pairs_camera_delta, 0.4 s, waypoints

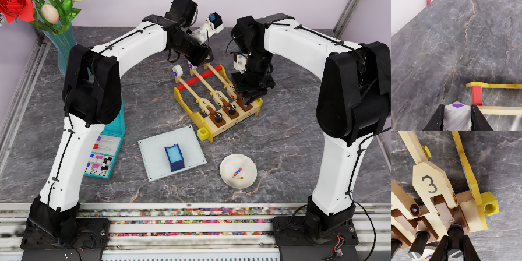R 151 -90 776, -1 52 86, 97 -20 14, 16. L 35 -240 854, 55 5 83, 56 72 -42, 29. Camera 709, 1 -51 -86

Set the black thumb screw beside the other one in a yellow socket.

R: position x=-2 y=-1 z=-1 rotation rx=+0.8 ry=-28.2 rz=-47.9 grip=-7 | L: position x=+0 y=+0 z=+0 rotation rx=+0.3 ry=-0.1 rz=-0.1 grip=-7
